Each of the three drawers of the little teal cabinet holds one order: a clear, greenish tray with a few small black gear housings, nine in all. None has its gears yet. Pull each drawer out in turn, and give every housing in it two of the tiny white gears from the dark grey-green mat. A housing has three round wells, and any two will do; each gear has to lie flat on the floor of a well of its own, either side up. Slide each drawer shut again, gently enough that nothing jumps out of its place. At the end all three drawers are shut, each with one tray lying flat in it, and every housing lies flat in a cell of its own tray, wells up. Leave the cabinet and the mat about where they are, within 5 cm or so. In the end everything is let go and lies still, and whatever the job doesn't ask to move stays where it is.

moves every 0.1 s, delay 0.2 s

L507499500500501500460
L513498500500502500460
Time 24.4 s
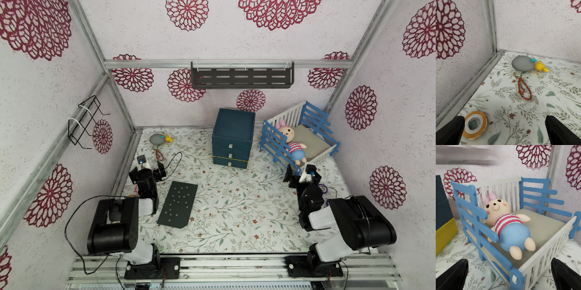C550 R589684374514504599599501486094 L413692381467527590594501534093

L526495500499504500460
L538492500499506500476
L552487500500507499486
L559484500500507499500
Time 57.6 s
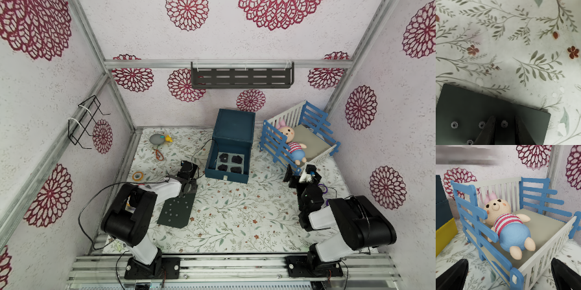C550 R589684374514504599599501486094 L459718366496588547600500509020

hold
L500500500500502499480
L500500500500502499480
L500500500500501500494
L500500500500501500494
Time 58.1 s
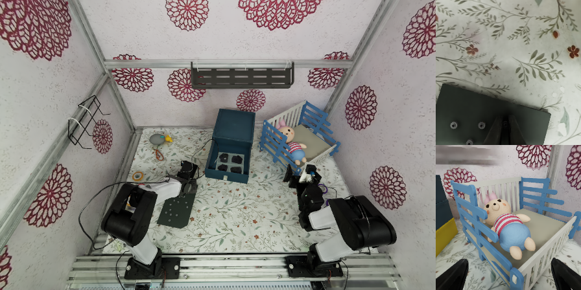C550 R589684374514504599599501486094 L459718366496588547600500509006

L501494501502500499494
L502488503504500498494
L503476505508500497494
L504465508511500496494
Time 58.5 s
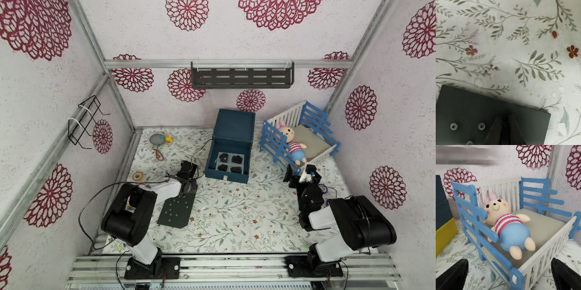C550 R589684374514504599599501486094 L459718366497588547600499508006

L504458515511499496494
L503458521510498498494
L503452528508496500494
L501443533508494501494
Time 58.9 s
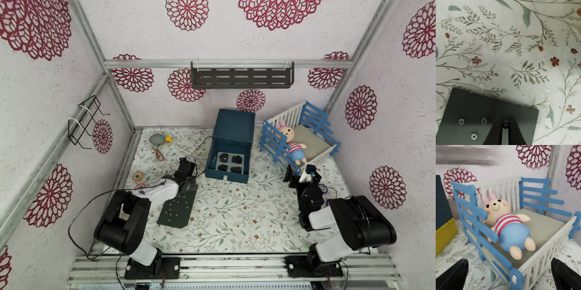C550 R589684374514504599599501486094 L460711368500584554600496507006

L499434534508492501494
L496433531507491502494
L495436523505490502494
L496439518503491503494
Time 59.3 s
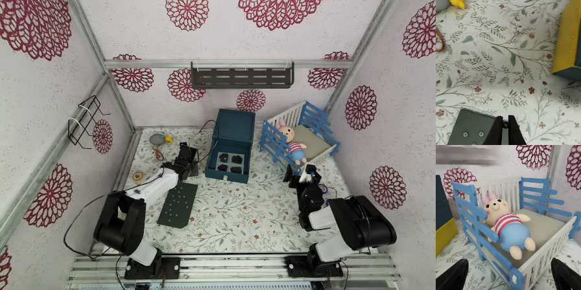C550 R589684374514504599599501486094 L463692380500578563599493509006

L503443511501493502494
L510446506500495501494
L518451499499497500494
L525455493498499499494
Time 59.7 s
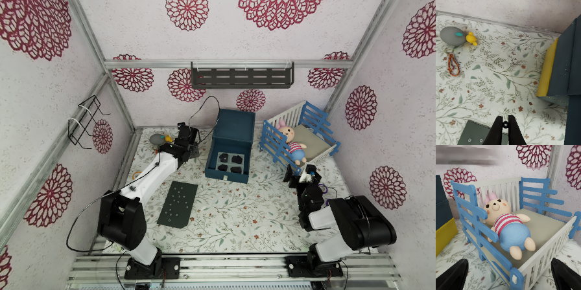C550 R589684374514504599599501486094 L464670389496572569599491515006

L529462489496500498494
L531468486495500498494
L534481484493501499494
L537493482492501499494
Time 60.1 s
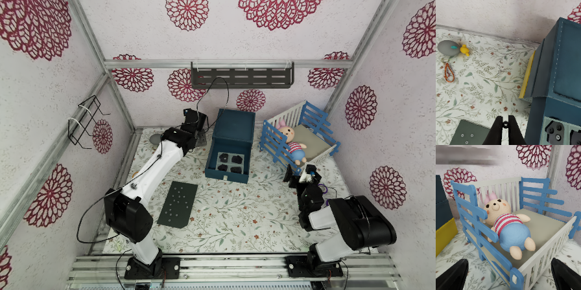C550 R589684374514504599599501486094 L474654391500571570598488512006

L542513481489502501494
L546527482487502502494
L540540487486501504494
L532547491486499506494
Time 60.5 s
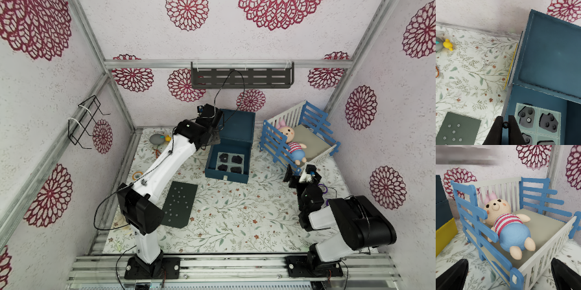C550 R589684374514504599599501486094 L489652387506576565599486507006

L517545496488498506494
L509539500491497506494
L503527501494497505494
L502519500496498504494
